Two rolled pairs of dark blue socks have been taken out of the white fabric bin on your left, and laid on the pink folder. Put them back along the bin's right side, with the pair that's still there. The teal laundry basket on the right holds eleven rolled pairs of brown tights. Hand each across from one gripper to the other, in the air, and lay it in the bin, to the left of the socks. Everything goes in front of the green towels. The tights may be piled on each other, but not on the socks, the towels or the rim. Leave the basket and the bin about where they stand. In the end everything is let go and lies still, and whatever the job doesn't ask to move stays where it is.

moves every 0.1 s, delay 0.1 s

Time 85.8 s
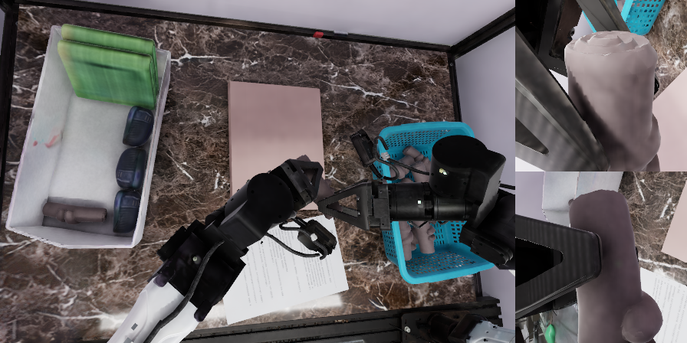C575 R549618257418557498555581519041 L547620270579541546471591470038

L499501499500500501463
L499501499500500501463
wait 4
R500500500500500500527
R500500500500501500527
R500500500500500500525
hold
hold
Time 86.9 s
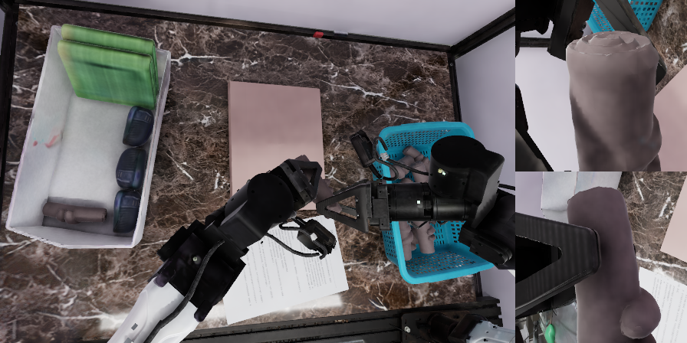C575 R549619257418557498556581518066 L546621270578541546470590470037

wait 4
R508497500 L488494493499500500490
R517495499 L475490487498499501490
R518495499 L473489487
R524495497500500499500 L465487486496497502490
R529497499500501497500 L460490490494496504490
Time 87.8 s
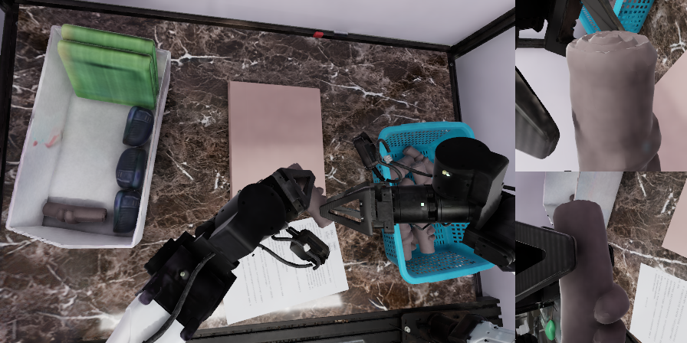C575 R550616255417555497553582521066 L541618266578543546469590469037

R536506501499502495500 L452496489491494506490
R529509500498502495500 L461499490492495505490
R529508496499500495500 L461507489490495506490
R529505494500499495500 L459515490488494508490
R535505494500499495500 L451520492486493510490
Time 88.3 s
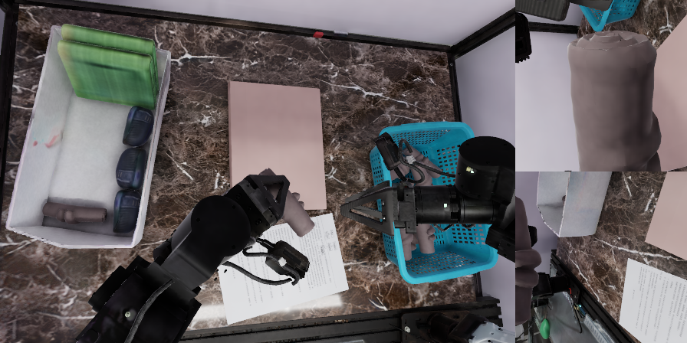C575 R560617255419559498557579521066 L527614263572550549467586461037

R530504495500500496500 L459516493488494508490
R531505494499499496500 L459516492487494508490
R531506493499499495500 L459518493486494509490
R535508493499499495500 L453519494485493510490
R529507494499499495500 L463512496489494507490
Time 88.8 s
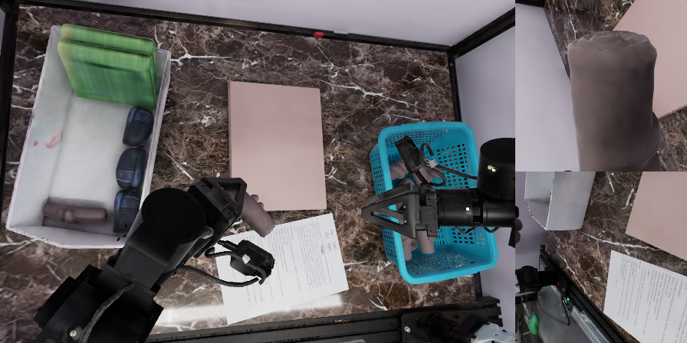C575 R571618255422562500561576522066 L510620262560564548463575446037

R530507492499498495500 L465508496489495506490
R531507491499498495500 L464505497489494506490
R536509491499498494500 L459506499488493507490
R540509491499499494500 L454510501487491509490
R540509489499498493500 L455515500486492510490
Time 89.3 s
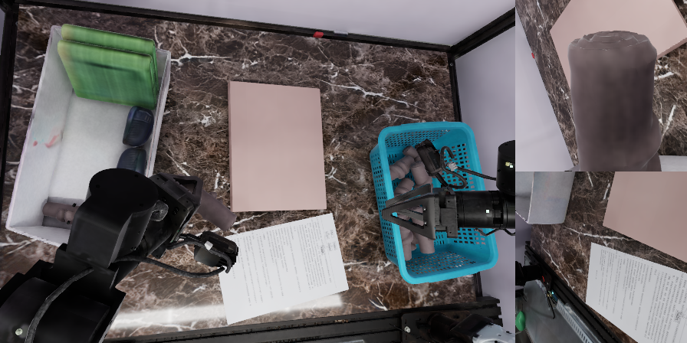C575 R581619255425567501565572524066 L495623262548575546463565433037

R538510488498498493500 L457518500485492510490
R538511488498498492500 L456524502484491511490
R539513488498498492500 L455527502483490512490
R538513488498498492500 L456526502484491511490
R540514488498498491500 L455525502484491511490
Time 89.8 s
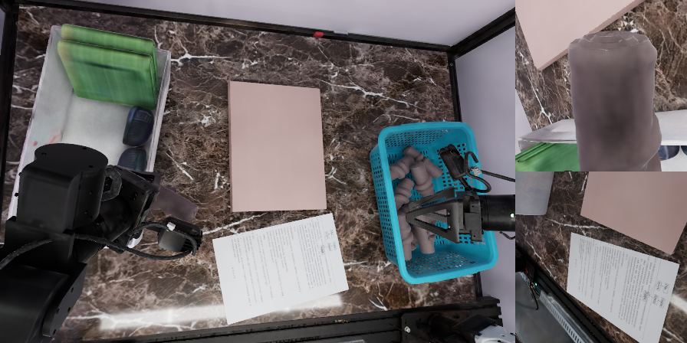C575 R594621253429571501568568526066 L480629263535586538466550420037

R540514488498498491500 L454525502484490511490
R540513488498498491500 L455526502484490512490
R540514487498498491500 L455528501484490512490
R539513487497498491500 L455530501484491512490
R539513486497497491500 L454531501484491511490
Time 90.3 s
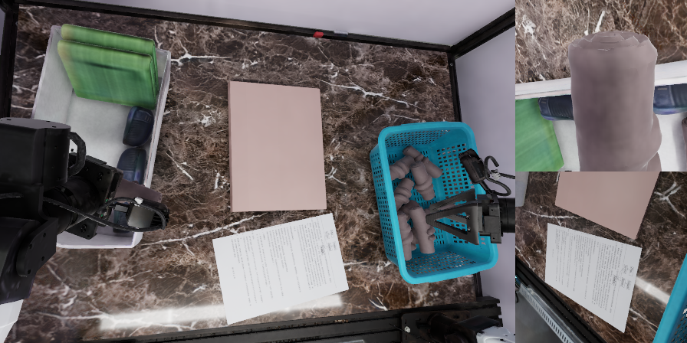C575 R607624253434575502573563528066 L464637266520594528471533410037

R529511487497498492500 L465523499488493508490
R529511487497498493500 L467524498488493508490
R529511486497498493500 L467526497488493508490
R535511486496498493500 L462532498486492509490
R530510487496499493500 L466529498487493508490
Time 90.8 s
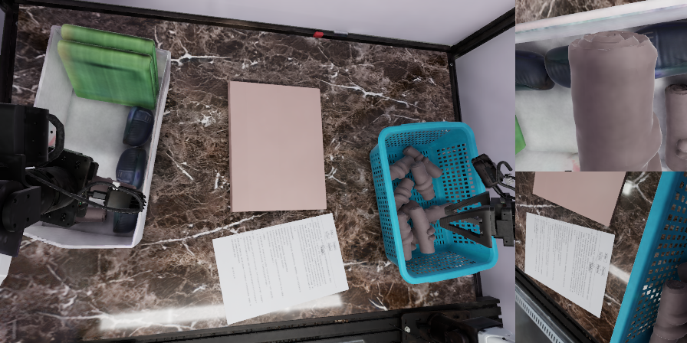C575 R617626252439579502576558530066 L452646267509598518478520405037

R529510486496498494500 L468531497488493508490
R529511486496498494500 L470532497489494508490
R534511485495498494500 L468538498489493508490
R529510486495499494500 L472535498490494507490
R528510485494498494500 L477541496491495505490
